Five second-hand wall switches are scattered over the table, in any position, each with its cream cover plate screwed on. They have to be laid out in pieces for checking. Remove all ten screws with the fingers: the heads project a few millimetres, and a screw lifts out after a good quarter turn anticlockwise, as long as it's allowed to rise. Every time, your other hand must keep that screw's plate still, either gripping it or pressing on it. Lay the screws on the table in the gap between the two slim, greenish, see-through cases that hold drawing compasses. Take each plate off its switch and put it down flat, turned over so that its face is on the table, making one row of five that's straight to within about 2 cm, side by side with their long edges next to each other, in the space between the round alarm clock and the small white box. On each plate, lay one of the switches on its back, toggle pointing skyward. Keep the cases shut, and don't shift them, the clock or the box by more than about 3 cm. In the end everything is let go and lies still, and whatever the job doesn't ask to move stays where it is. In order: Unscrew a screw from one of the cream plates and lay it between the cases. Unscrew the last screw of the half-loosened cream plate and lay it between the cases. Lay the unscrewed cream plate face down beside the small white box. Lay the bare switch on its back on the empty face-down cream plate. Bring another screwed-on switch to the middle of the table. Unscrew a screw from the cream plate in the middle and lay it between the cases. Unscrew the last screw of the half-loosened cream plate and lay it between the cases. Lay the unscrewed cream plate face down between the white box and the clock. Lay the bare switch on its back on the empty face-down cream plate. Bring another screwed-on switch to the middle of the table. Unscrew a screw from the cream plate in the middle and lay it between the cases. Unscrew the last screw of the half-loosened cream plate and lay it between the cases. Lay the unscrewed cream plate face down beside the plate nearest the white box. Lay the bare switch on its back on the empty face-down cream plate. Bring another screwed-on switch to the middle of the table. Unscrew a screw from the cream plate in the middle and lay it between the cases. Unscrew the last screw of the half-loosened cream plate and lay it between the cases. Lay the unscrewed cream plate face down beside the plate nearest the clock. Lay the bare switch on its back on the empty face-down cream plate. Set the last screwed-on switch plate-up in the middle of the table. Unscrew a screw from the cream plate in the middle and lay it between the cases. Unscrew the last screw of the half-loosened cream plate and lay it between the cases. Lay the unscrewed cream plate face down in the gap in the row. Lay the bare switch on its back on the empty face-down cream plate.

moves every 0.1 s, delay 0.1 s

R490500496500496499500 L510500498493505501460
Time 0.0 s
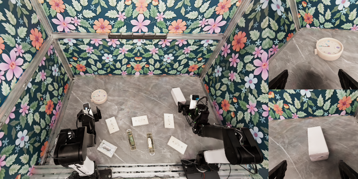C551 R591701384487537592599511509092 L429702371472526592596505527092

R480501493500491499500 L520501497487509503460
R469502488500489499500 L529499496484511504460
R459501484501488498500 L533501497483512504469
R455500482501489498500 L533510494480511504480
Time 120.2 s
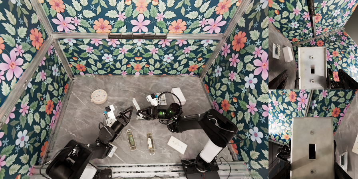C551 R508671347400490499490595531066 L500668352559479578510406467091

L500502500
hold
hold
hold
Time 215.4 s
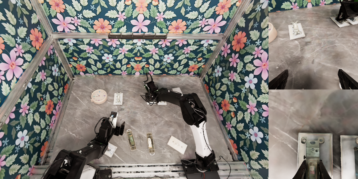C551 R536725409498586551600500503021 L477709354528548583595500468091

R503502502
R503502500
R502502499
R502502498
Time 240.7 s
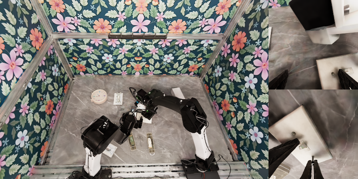C551 R529719363504600498562499579005 L506720370529548583595499467092

R495485502502498504497 L497506496499501502500
R495486502502498504497 L498501498501500501500
R495486502502498504497 L499498500502500500500
R495486502502498504497 L500495501503500499500
R496486502502498504497 L501493501504501498500
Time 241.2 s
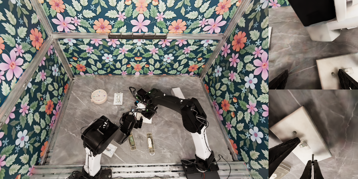C551 R529718363504600498561500579005 L506720370529548583595499467092

R496487502502499503497 L502491502505501498500
R496487502502499503497 L503489503506500497500
R496489502502499503497 L503486505507500496500
R498492501 L504487505506500496500
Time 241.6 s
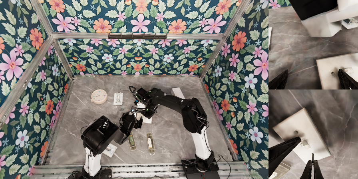C551 R529716364502600499560499580005 L506720370529547583594500467092

R499498499 L504486505506500496500
R500502499 L504487505506500496500
R500503499 L504487505506500496500
R500503499 L504487505506500496500
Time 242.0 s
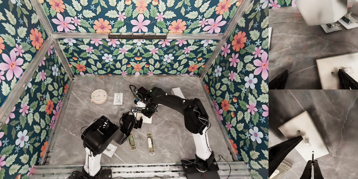C551 R528714364500600500560500580005 L506720370529547583594500467092

R501503499 L504487505506500496500
R500503499 L504487505506500496500
R500503499 L504487505506500495500
R500503499 L504487505505500496500
R501503499 L504487505505500496500
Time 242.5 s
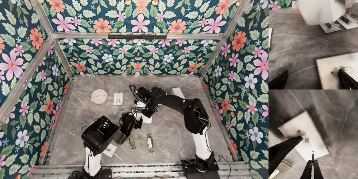C551 R528714364500600500560500580005 L506720370530546584594500467092

R501503499 L504488505504500496500
R500503499 L503491504503500497500
R500503499 L502494503
R501503499 L501496502
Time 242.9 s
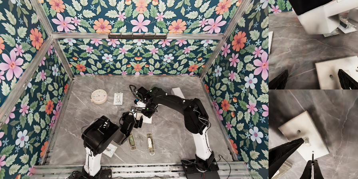C551 R528714364500600500560500580005 L506718370531543585594499467092

R501503500 L501498501
R501503500 L501498501
R501503500 L501498501
R500502500 L501498501
R500502499 L501498501
R500502500 L500498501
R500502500 L500498501
R500502500 L500498501
R500502500
hold
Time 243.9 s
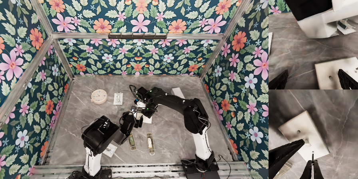C551 R528715364501600500560500580005 L507717371531542585594498466092

hold
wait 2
R500491496503505503497
R499482492507509506497
R501471482509511508497
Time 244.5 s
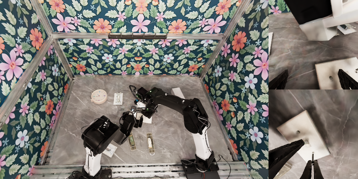C551 R529716363501600499561500579005 L507717371531542585594498466092

R499456477513512510497
R498449477514512512497
R502461472514512511497 L500497500
R506476469512513509497 L500495500499500501500
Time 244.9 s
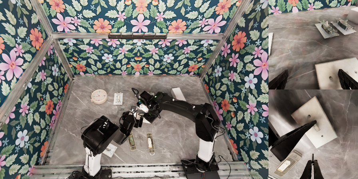C551 R530705352494599508568498573004 L507717371531542585594498467092

R509487465511513508497 L500492500498501501500
R505489479510511507497 L501494500
R496488481511512508497 L500497499495503504500
R487488480512513510497 L500501498491505508500
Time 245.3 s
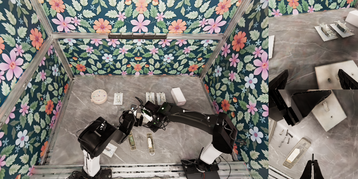C551 R533704340492599514574497568004 L507714371531543585594498466092

R483490470512513510497 L500500497488507510500
R487489480510512509497 L501502496490506509500
R483493486511513510497 L501507494489507510500
R480498486512515510497 L500512491486508512500
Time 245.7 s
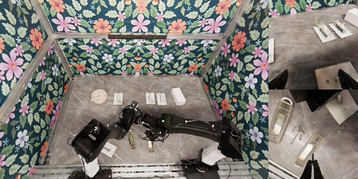C551 R528705329488597521577496563004 L508710372533550580593500462092

R476503480513515510497 L500510492485509514500
R480500487510512509497 L500505494489507510500
R485511498511514510497 L501505492488508511500
R489524503511516510497 L500509490486509512500
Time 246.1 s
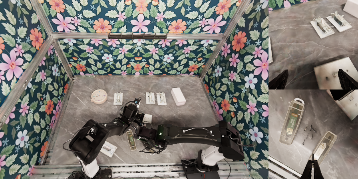C551 R523707321484595528581496558005 L508709372533560573590503457092

R490531502512515509497 L501507491486510513500
R488529502513515512497 L502505491484511514460
R486525508515517515497 L503508489481512516460
R488516511513515514497 L504510488478514518460
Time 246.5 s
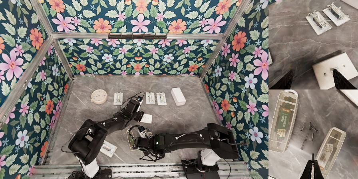C551 R523719318486592537587493549005 L510707372532570564586506449062

R488510512510511512497 L503518485476514520470
R488500512508508510497 L501528480473514522480
R491495510507505508497 L499531476472515523494
R495495508505504505497 L500531475472515523500
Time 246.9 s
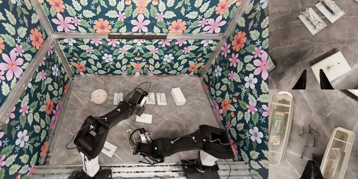C551 R521725319483588544591497541005 L514703374528583549579509439023

R497495507505503504497 L500528475472515522500
R498495506504503503497 L500530475472516522500
R499495506504502503497 L499531473472516521500
R499496505504502502514 L496533472473515520500
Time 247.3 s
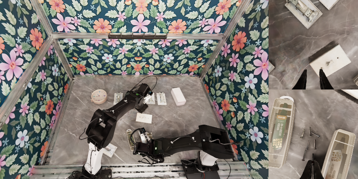C551 R520724320482587546592498540005 L516705375518594529570508429022

R499497503503501502513 L493533471474514519500
R499488502502501502509 L492533472480511515500
R499481501 L492532474485508511500
R504474513505499504500 L493526476488506508500
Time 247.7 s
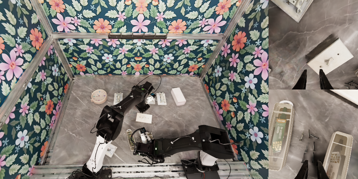C551 R520724321481585548592498539016 L516710373508599513562505422022

R508468524509497506500 L496523481491504506500
R509470529511496506500 L497522483491504506500
R512478536512496505500 L497522484492504505500
R511485539512495506500 L497522484492503505500
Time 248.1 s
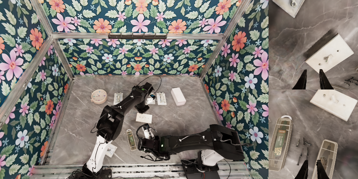C551 R524716328476580555592501539016 L515711372507599511561504421022

R506489529509495504500 L498521485492503505500
R503487530510494506500 L498519486493503504500
R499484533511493508500 L498513490495502503500
R505485539513493509540 L499505494
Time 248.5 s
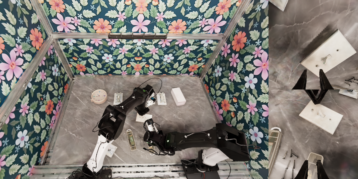C551 R529716337474575561592499540016 L515716369503600505559502419022

R505484542513492509540 L500499499
R499483540513490510540
R496482539513489511537
R493482537514488512527
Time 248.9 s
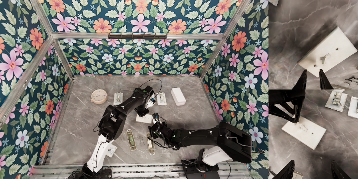C551 R536716350472567569592499540074 L515717368503600504558501419022

R492483535514488511509 L500498501
R489486532514488510500
R488488529514488510500
R486487519511490509500
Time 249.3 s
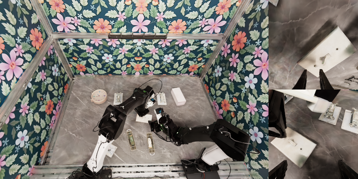C551 R539715362464557574590500543091 L515717368503600504558501419022

R485487517511490509500
R484486516511491509500
R487490513510492507500
R489492511509493506500
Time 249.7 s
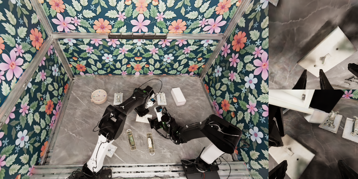C551 R538716366459550576589501546091 L515717368503600504558501419022

R488490510509492507500
R488491511509493507500
R490491508508494506500
R489492506506494505500
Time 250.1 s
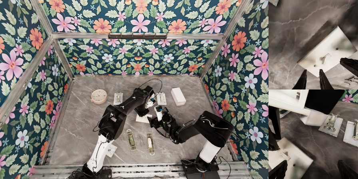C551 R537717369456545578588502548091 L515717368503600504558501419022

R488492506505494504500
R489495507504495503500
R489495506504495503500
R489491506504495503500
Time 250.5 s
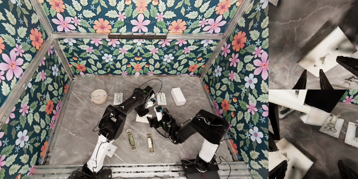C551 R537719370456544578587501549091 L515717368503600504558501419022

R489488506504495504500
R490487506504496504500
R490488506504496503500
R490488505504496503500
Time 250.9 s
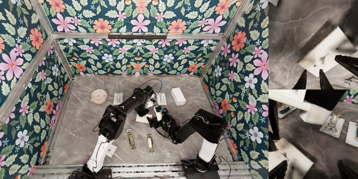C551 R537718370455543578587502549091 L515717368503600504558501419022

R492490504503496503500
R495495502502497502500
R498498501
hold
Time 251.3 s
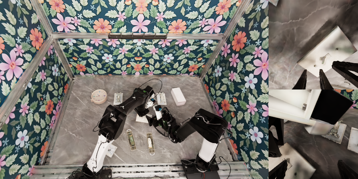C551 R534716371451539578585503552091 L515717368503600504558501419022

hold
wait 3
R503504499498502498500 L500502498500500500500
R505508499497503497500 L499505495499500501500
R506512497495503496500 L498509494498500501500
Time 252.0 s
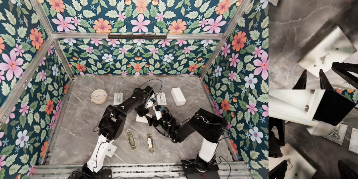C551 R534716371451540577585502553091 L515717368503600504558501419022

R508516496494503494500 L497514494497500502500
R509519494493503493500 L498516494497501502500
R510520493493503493500 L498518495496501503500
R511521493492503493500 L498521494496500503500
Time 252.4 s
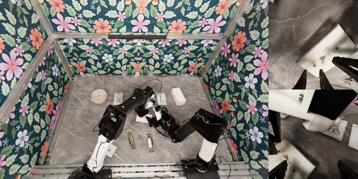C551 R535719371453544576585501552091 L514718367502600503558501419022

R511521492492502492500 L497524494495500503500
R509518493493502494500 L497523494495500503500
R508515494494502495500 L497523494495501503500
R509515493494502495500 L498520494496500503500
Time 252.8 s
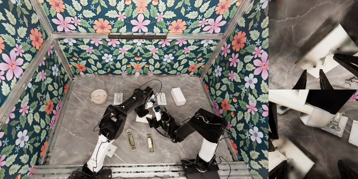C551 R536720370454547575586500552091 L514719367501600502558501419022

R509515493494502495500 L498519494496500503500
R508515493494502495500 L498518495496500503500
R508515493495502495500 L498518495496501503500
R509515494495502494500 L498516495497501502500
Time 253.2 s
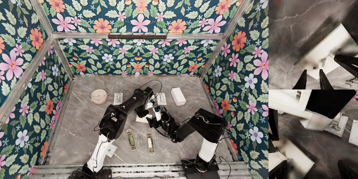C551 R536721370454547575586501551091 L514721367500600500558500419022

R509514494495501494500 L499509496
R508514494496501494500 L499507497
R508513494496501494500 L499507497
R507512495497501495500 L499507497499500501485
